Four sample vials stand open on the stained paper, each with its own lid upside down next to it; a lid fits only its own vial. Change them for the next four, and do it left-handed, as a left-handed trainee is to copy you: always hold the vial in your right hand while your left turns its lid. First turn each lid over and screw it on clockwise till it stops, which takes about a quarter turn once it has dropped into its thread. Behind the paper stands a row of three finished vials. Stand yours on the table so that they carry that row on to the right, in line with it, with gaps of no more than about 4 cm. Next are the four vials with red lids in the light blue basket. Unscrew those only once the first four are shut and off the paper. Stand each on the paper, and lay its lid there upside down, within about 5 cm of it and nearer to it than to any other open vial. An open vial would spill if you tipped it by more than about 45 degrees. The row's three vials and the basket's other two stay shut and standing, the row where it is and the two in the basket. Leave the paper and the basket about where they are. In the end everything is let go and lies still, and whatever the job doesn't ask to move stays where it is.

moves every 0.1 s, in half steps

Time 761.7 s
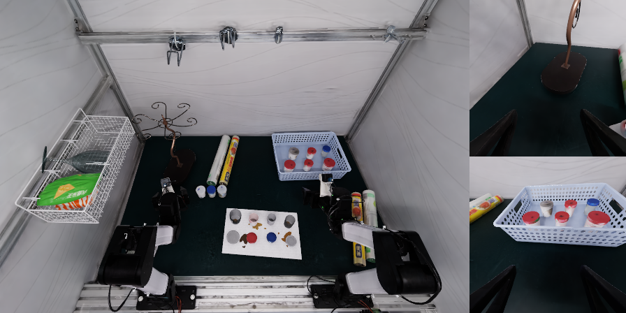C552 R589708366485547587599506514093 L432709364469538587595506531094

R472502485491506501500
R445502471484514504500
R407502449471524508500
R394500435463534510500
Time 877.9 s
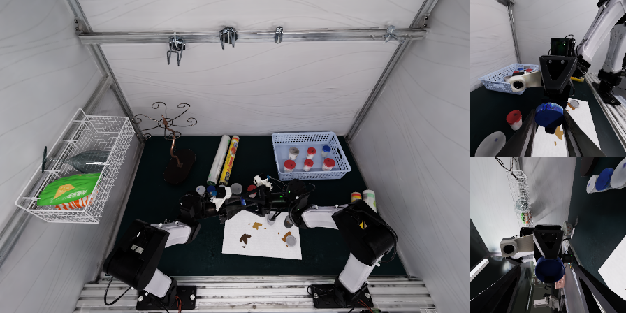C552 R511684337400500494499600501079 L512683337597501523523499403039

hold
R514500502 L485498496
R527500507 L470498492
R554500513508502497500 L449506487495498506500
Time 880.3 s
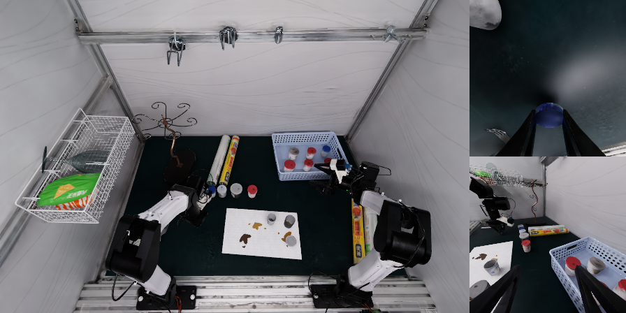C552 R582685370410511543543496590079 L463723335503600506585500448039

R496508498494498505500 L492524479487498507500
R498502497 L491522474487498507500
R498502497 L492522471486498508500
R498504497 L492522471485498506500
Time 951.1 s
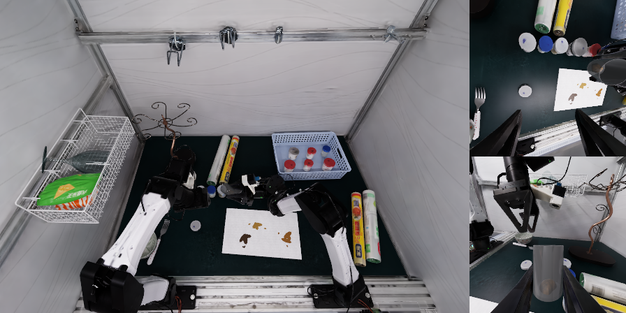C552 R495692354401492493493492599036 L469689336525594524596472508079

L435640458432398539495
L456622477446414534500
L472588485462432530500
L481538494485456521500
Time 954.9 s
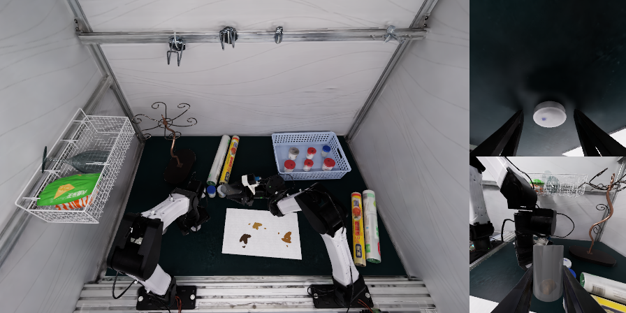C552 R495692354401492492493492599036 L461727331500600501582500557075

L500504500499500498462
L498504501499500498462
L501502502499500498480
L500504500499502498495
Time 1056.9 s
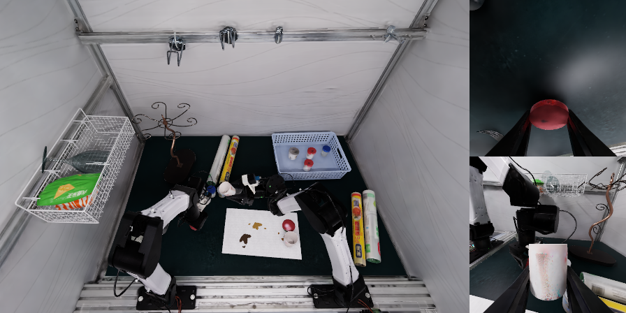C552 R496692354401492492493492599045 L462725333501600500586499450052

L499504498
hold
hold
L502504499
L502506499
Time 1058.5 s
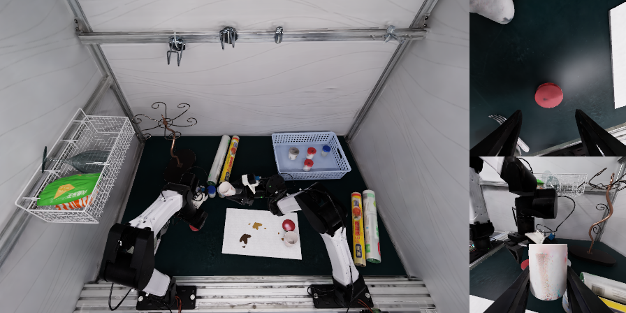C552 R496692354401492492493492599045 L461712333510599507587494452081

L516310501527498431507
L536336499519504434507
L552356500514506438500
L572380515513506446500
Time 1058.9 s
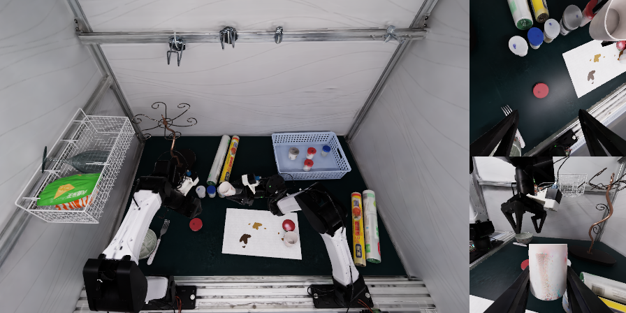C552 R496692354401492492493492599045 L463689336537591520585476452089

L584394528512506455500
L600418546510502466500
L613438562504502475500
L613460569503498483500
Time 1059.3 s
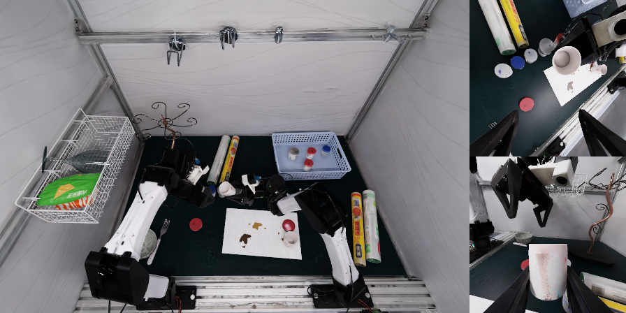C552 R496692354401492492493492599045 L478680342548585520579467448089

L605468575505494487500
L579482562506492488500
L555494549509492491500
L534504537508492494500
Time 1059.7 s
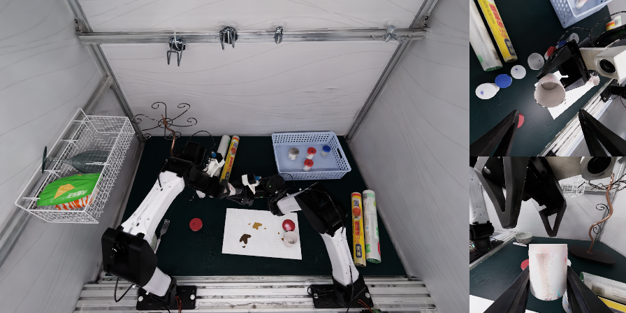C552 R496692354401492492493492599045 L490681349551584519578464449089

L529512531508494494500
L526520523508496494500
L524528520506496495500
L520520518506496495500
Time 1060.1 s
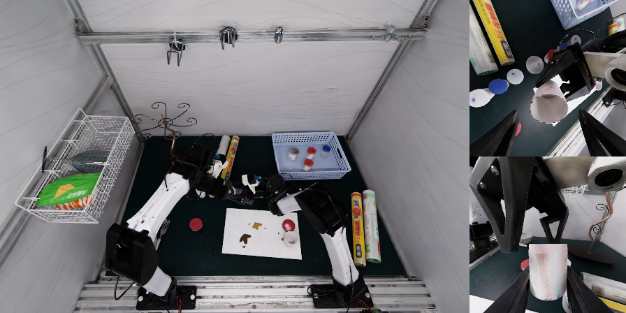C552 R496692354401492492493492599045 L494685350551584520579464450089

L517510520506498495500
L511498519506498495500
L509494516506498495500
L505494511505498496500
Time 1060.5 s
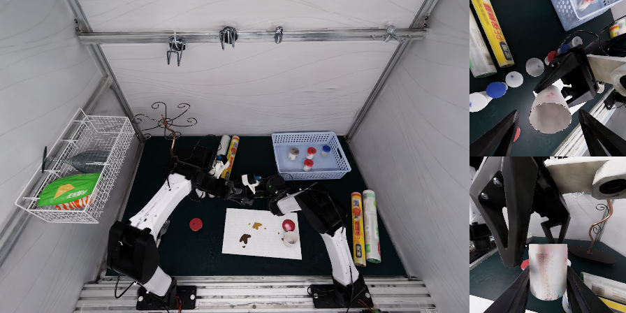C552 R496692354401492492493492599045 L495687351551583522579465450089

L504492509505500496500
L506494508
L506494508
L505494506
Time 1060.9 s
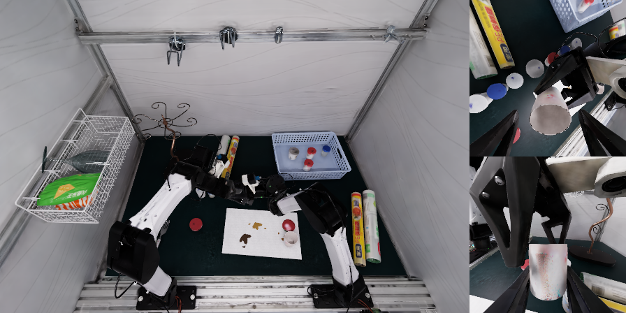C552 R496692354401492492493492599045 L495686352551583523579465450089

L504494505
L502496503
hold
hold
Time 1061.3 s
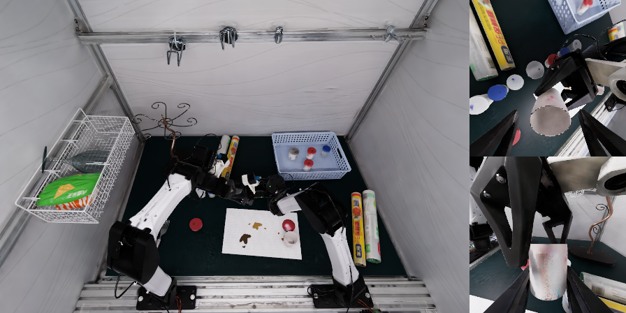C552 R496692354401492492493492599045 L495686353551583523579465450089

L502498499500500500460
L502498499500500500460
L502498499500500500470
L500498500500500500491
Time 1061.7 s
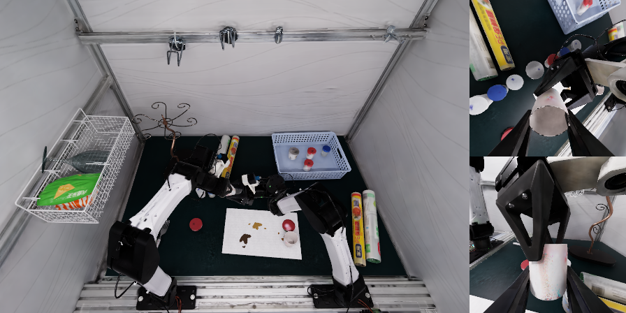C552 R496692354401492492493492599045 L495686352552582523579465450049

L500498500500500500492
L500498500500500500493
L500498500500500500493
R500500500500500500540
R499500498500500500540
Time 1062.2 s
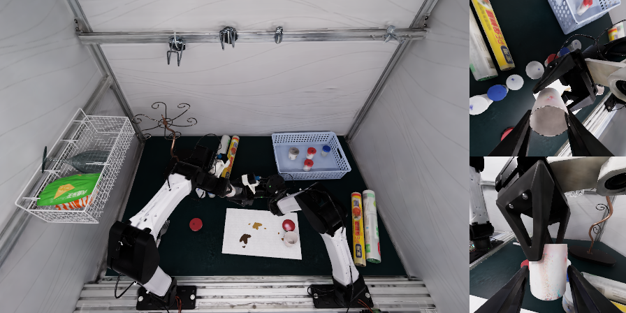C552 R496692354401492492493492599070 L495686352552582523579465450049

R499500498500500500532
R500500500500502500506
hold
hold
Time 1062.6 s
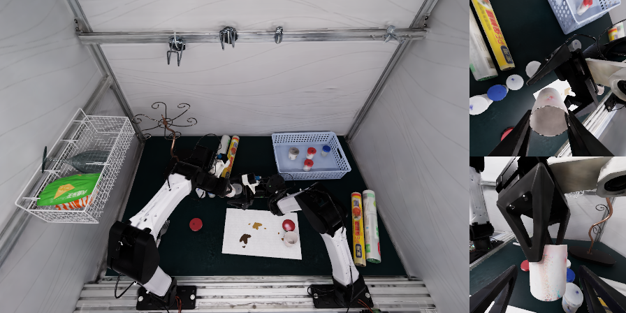C552 R496692354401491492493492599088 L495686352552582523579465450049

hold
R500504500
R520506503 L493496500
R540510504 L484496499
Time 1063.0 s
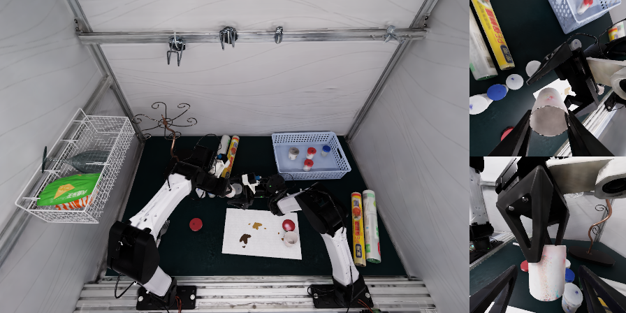C552 R496692354401491493493492599088 L495686352551583523579465450049

R571512510494506495500 L486498491501502502490
R597512519490510490500 L492498481501504504490
R621506538476528478500 L527506456501508514490
R627504554465540466500 L561512431500512524490
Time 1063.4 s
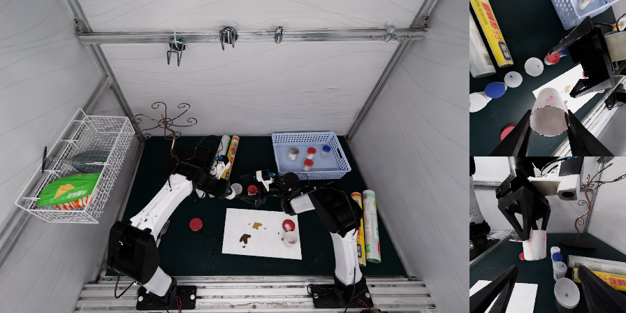C552 R513691360400497505505499600088 L497687349549585520579467448049

R632510568453552455500 L595518410502516533490
R635526578443562448500 L603522404501514536490
R639554580429568443500 L597522416504506539490
R643572579422570440500 L595528427503502542490
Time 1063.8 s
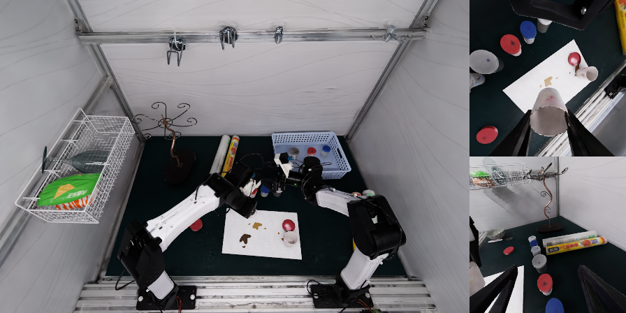C552 R535685374409521536539512591088 L519690331538591513573478435049

R648572579421570441500 L592536429503500545490
R652568571421570441500 L586540428503500545490
R654564564421572441500 L564546442502498540490
R655562558422572443500 L546552455504498536490
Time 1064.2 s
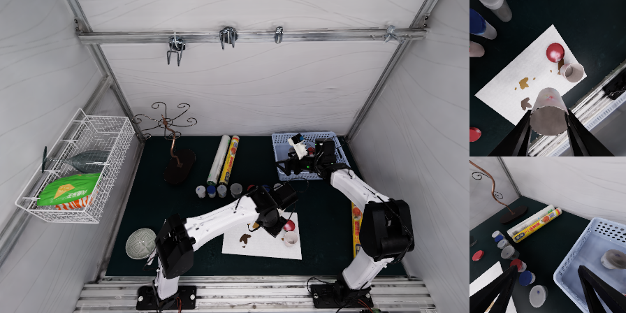C552 R558683390437554556574520564088 L538696317522597510570491430049

R657580554419572442500 L514568478505494528490
R661598547414574446500 L498576494505494521490
R655618534417572449489 L487578507505492514490
R650626523422570453489 L488582511506494508490
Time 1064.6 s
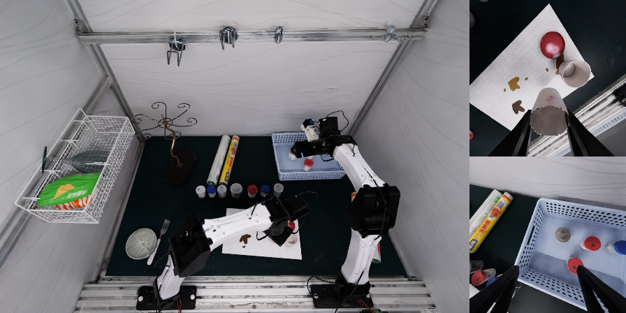C552 R580688405475581553595511528081 L541706314514599510572497430049

R616618500434556463488 L490576510505496506490
R588602489446542472495 L493564510506496505490
R550574474461526484500 L495544513507498503490
R525550477474514491500 L494534512507498503490
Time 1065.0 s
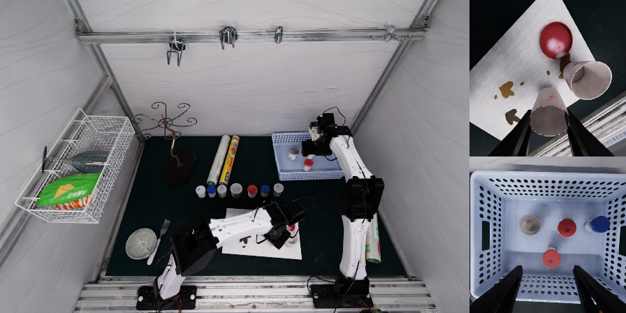C552 R593698407497592538600501507074 L541714314514599510572497431049

R510538480483508497500 L490524510505498504490
R503534488487504499500 L487520509505498506490
R503532493488502501500 L485518506503498508490
R501530494490502503500 L482518506503498508490
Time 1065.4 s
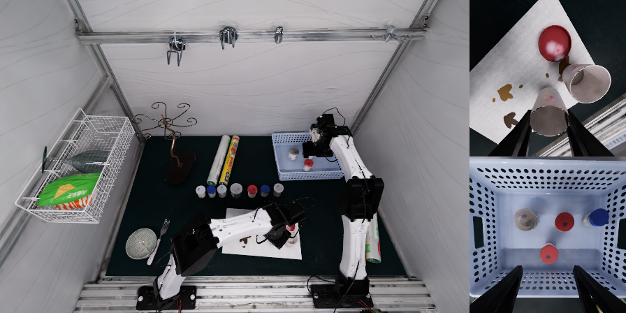C552 R594699405499594535600499505074 L542714315515598511572496431049

R500528497491502501500 L482518506503498508490
R500524497494502502500 L482518506504498509490
R499514498 L484516504503498508490
L488510504502498506490
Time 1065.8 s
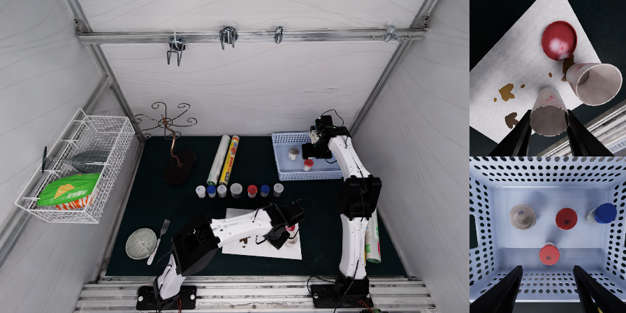C552 R594702404499595532600500504074 L540716315513598512572499431049

L492508503
L497502502
hold
hold
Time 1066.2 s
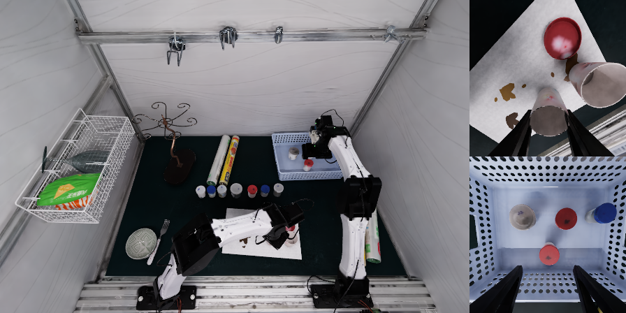C552 R594702404499595532600500504074 L540717315512599512573500431049

hold
hold
hold
hold
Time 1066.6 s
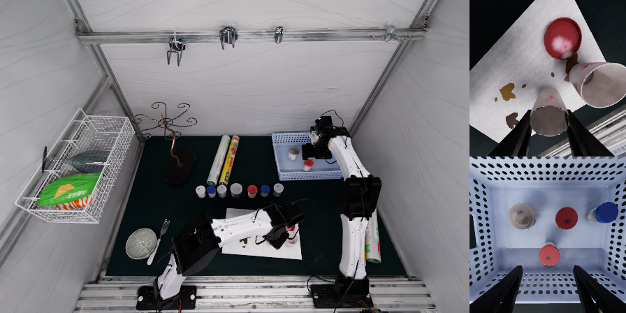C552 R594703404499595532600500504074 L540717315512599512573500431049

hold
R503514500497498500500 L500502500
R503532500493498500500 L500504500
R504554499488500501500 L500504500500500500534
R503570500486498501500 L500504500500500500534
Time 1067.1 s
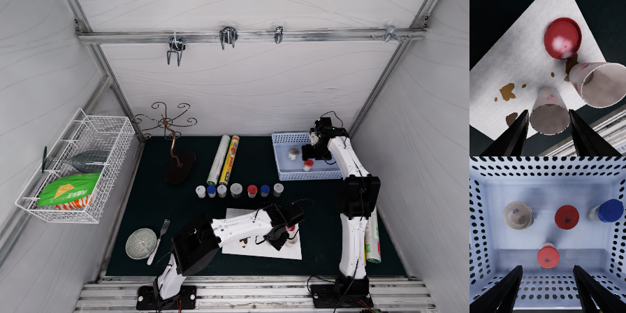C552 R595707404499596529600500503074 L540717315512599512573500431070

R501566502490498500500 L499504498500500500522
R498552501494498499500 L499504498
R498532501 L499504498
R499520506 L499504498
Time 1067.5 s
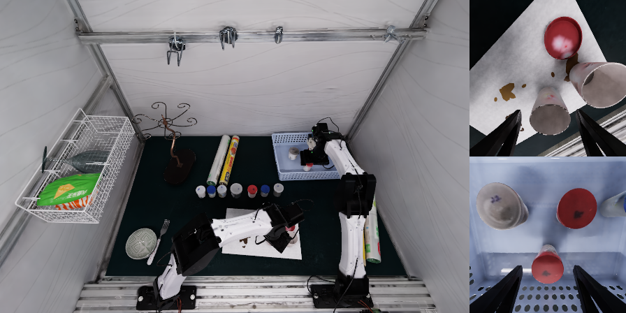C552 R595715404499597525600500503074 L539717315511599512573500431081

R497510507 L499490498
R499504506 L500474500
R500502503 L498450501
L501424502
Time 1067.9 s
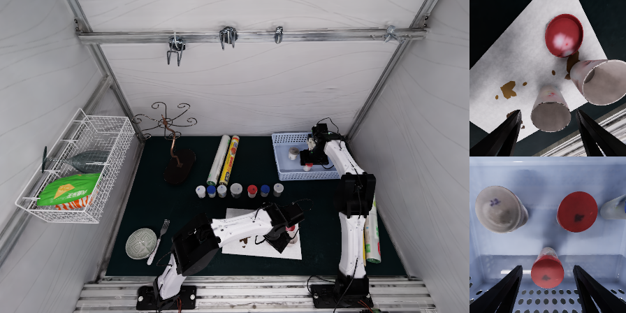C552 R595716405499597526600500503074 L539715315510599512573501431081

R499504498 L497404500503500493500
R499504498 L485396493503500493500
R499504498 L457396482505500489500
L443390475507500483500
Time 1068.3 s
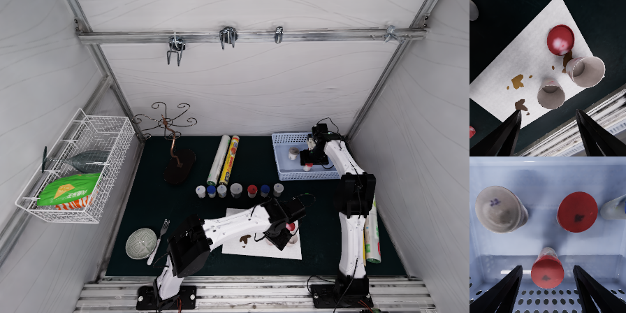C552 R595716405499597526600500503074 L537705314512598513573500431081

L418408482507494483500
L403432491505490487500
L384474514498482494500
L373500532493476500500
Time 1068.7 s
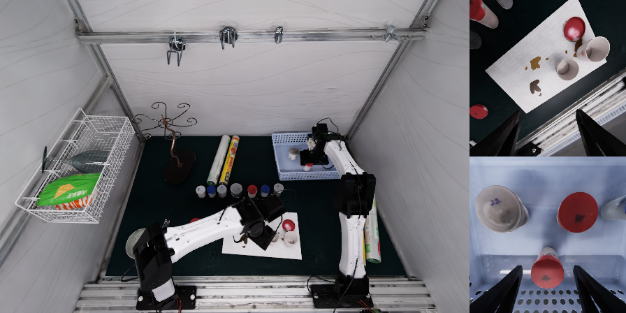C552 R595716405499597526600500504074 L520697314514598515578498437081

L364514541488474504500
L369514540488476504500
L368514536487480502500
L370514535488480501500
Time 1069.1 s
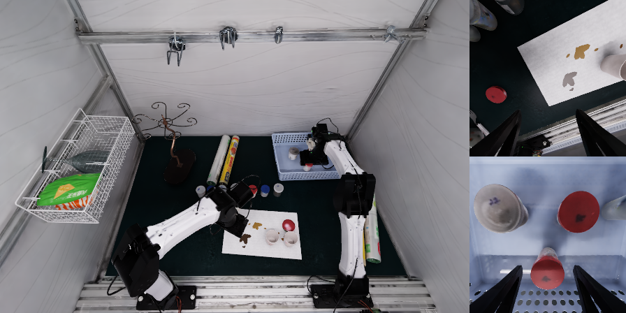C552 R595716405499597526600500504074 L496703323506599511589499454081

L369514533487482502500
L370516532487484502500
L376516530487486502500
L379518528488486504500
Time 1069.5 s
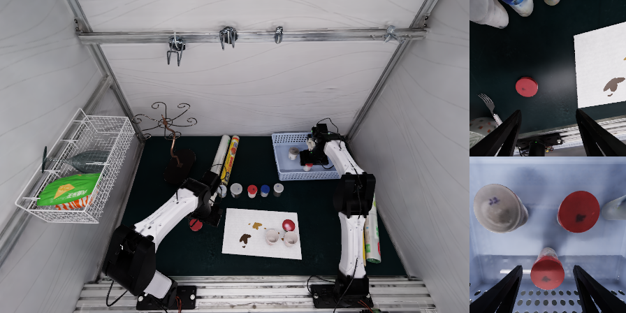C552 R595716405499597526600500504074 L473707330501600505596501471081

L410512518491492501500
L437510511491498501500
L470506499492506499500
L492500496493508497500
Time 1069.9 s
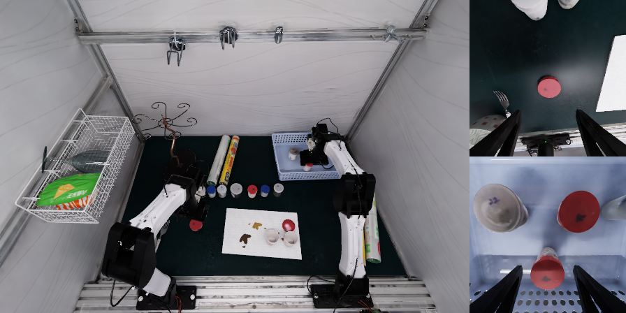C552 R595716404499597526600500504074 L462709333499600502597502476081

L503496493498508497500
L504494492498506497500
L503494493498504497500
L504494492498504497500
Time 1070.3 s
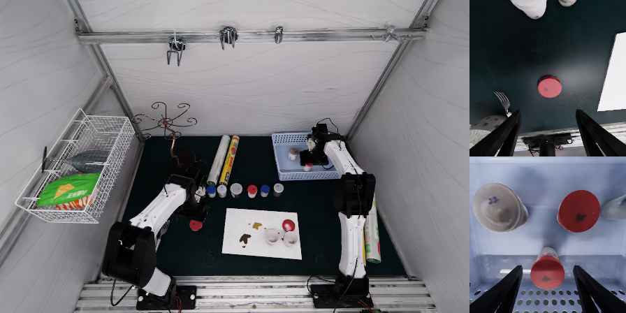C552 R595716404499597526600500504074 L462710333498600501597502474081

L504494495
L502494496
L503494498
L503494500
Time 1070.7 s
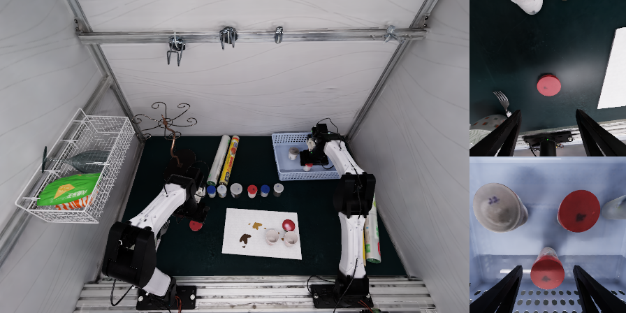C552 R595716404499597526600500504074 L462710332499600499596501473081

L502494503
L502494503
L501494504
L501494504
L501494504
L501494504
L501494504
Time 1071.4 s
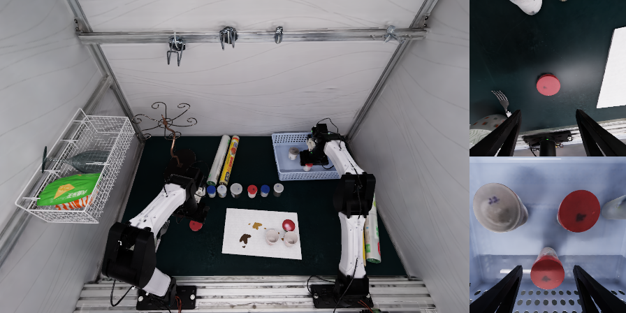C552 R595716404499597526600500504074 L462709332499600500596500473081

L500498503
hold
hold
hold
R500500500500500500460 L500516500
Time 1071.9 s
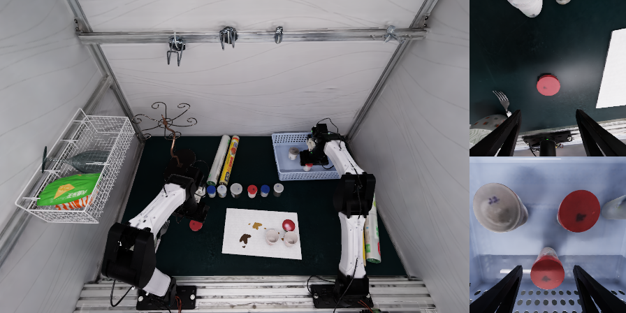C552 R595716404499597526600500504065 L462709332500600500596500473081

R500500500500500500460 L500532503
R500498500500500500478 L500556503
R500498500500500500493 L497578500
R500500500500500500493 L497584500
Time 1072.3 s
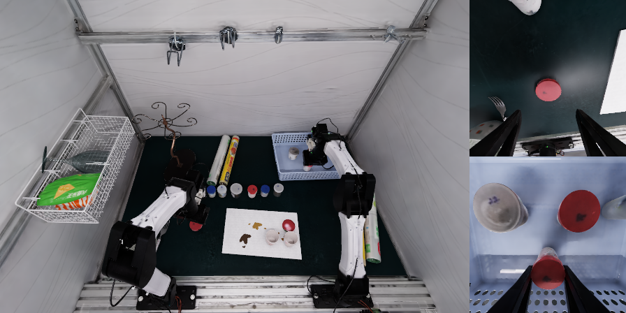C552 R595716404499597526600500504042 L462714332500600501596500473081

R500500500500500500493 L500582503
R500474500 L500570507
R500448500 L501562504
R500410503511500502490 L500550503
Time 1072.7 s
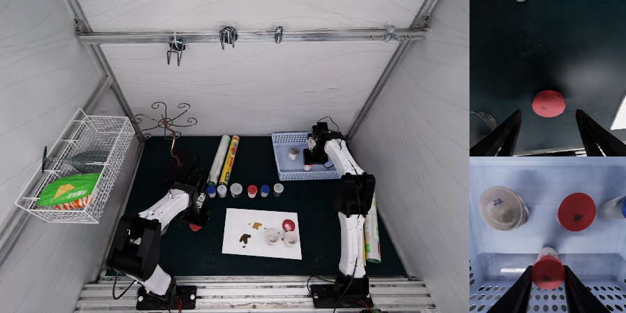C552 R595713405499597526600500504042 L462722333500600502596500473081

R500382500521500502490 L499542498
R493374487526498501490 L498532497
R488352487533498501490 L497528492
R465356478533492501490 L495526489
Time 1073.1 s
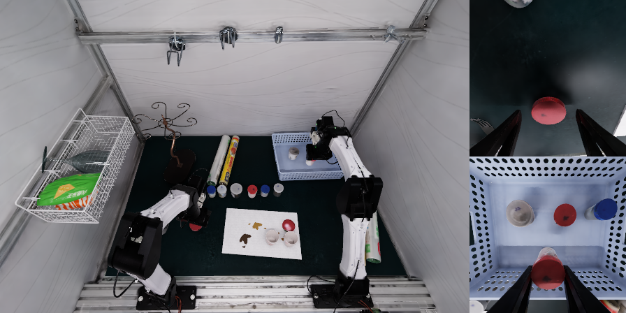C552 R595700403499595532600500504042 L463724335501600504596500473081

R447376474530488501490 L495526486494500502500
R411422451520480500490 L495526486494500502500
R384454435512474499490 L495526486492500503500
R368472422507470500490 L496520488494500502500
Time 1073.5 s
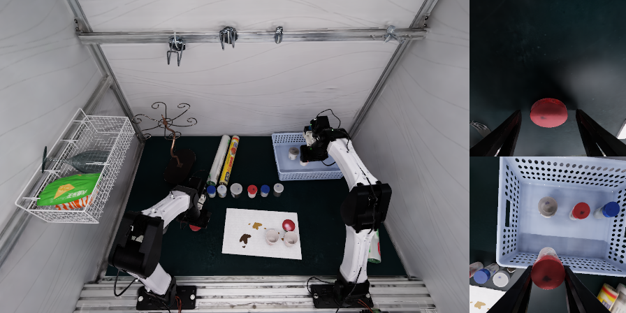C552 R581692393495594535599500516041 L462726333500600502596500473081

R366472424509470499490 L498512494
R368472422509472499490 L498504497
R371474423509474499490
R372476422507474500490
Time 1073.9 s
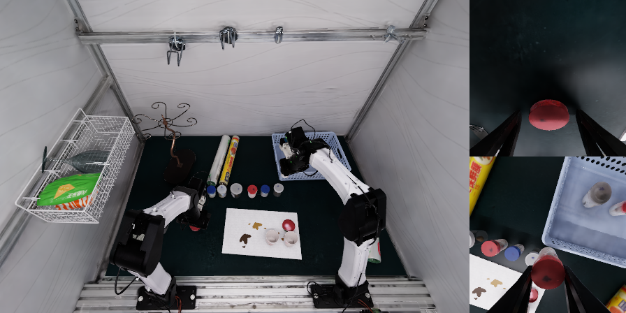C552 R557694378490595530594499535041 L462727333500600501596500473081

R374480418506476501490
R376482417506476501490
R375482415506476501490
R375482415504476502490
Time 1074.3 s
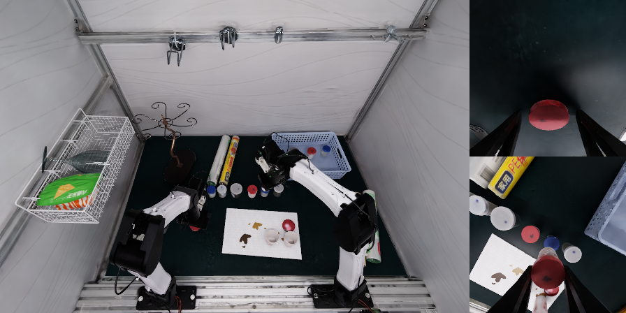C552 R535696363486596525586499551041 L462727333500600500596500473081

R377484414503476500490
R378490413500476500490
R374494418499478498490
R387512428497480500490
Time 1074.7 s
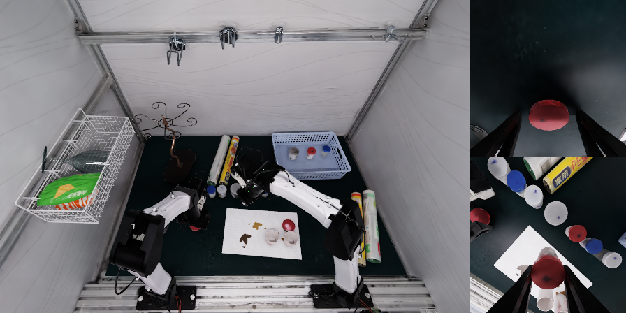C552 R513696348482596521576500565041 L462727333500600500596500473081

R406524437496484498490
R442544460499492498490
R462554481500496500490
R479560498
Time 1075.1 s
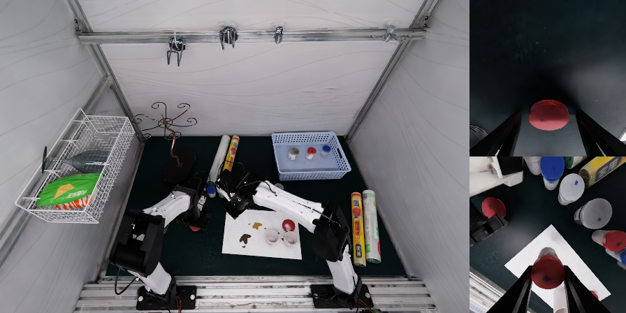C552 R503704340484597516571500570041 L462727333500600501596500473081

R486568505505502504490
R489558508506502505490
R487544512507502507490
R483524514509502509490
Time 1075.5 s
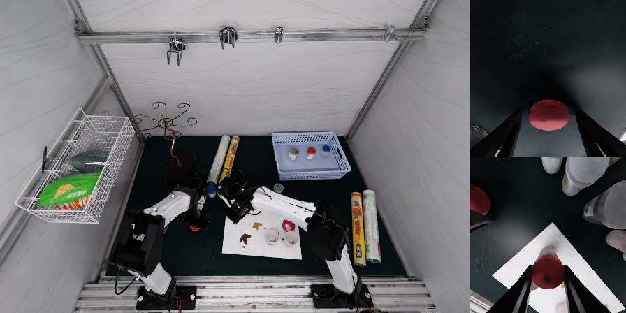C552 R504714339485598515571500570041 L462727333500600501596500473081

R483512514507502507490
R487506509506502505490
R491502509505502504490
R494500505
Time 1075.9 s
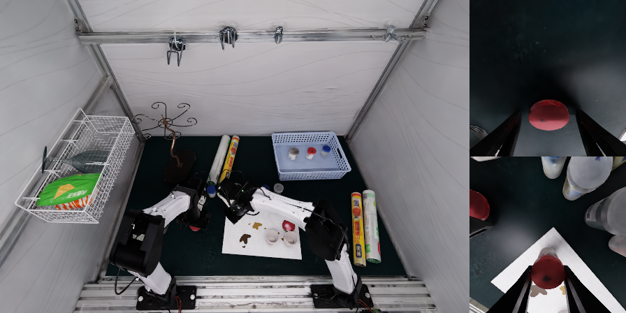C552 R502716340483597517571501570041 L462727333500600501596500473081

R495500504
R497500502
hold
hold
